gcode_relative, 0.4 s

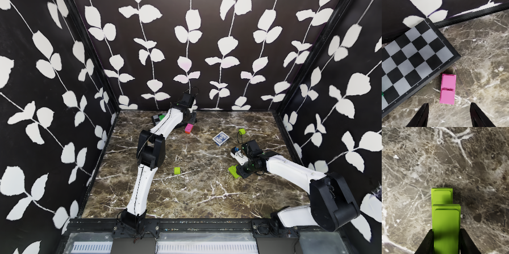R 254 -191 57, 25 17 -95, 54 -84 -1, 30. L 556 81 126, 54 -15 -83, -27 -96 0, 51. Camera -136 81 884, 64 -1 -77, 0 -100 2

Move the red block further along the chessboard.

T1 G91 G1 X-0.5 Y-0.3 Z-2.3 A-0.1 B0.3 C0.4 S16.7
T2 G91 G1 X0.0 Y0.0 Z0.0 A0.0 B0.0 C0.0 S51.9
